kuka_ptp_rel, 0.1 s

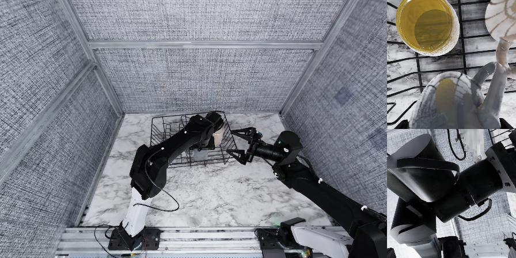R joints 14 69 38 29 -56 103, 287 -85 295, 34 94 -4, -24 5 -97, 95. L joints -40 122 112 -67 -12 -41, 371 28 137, 30 3 -95, 3 -100 -2, 74. Camera -61 65 795, 64 0 -77, 0 -100 0

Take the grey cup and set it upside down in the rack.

R: GRIP(95.2)
L: PTP_REL {A1 -0.01, A2 0.16, A3 0.23, A4 -0.17, A5 0.01, A6 0.03}
L: GRIP(33.0)
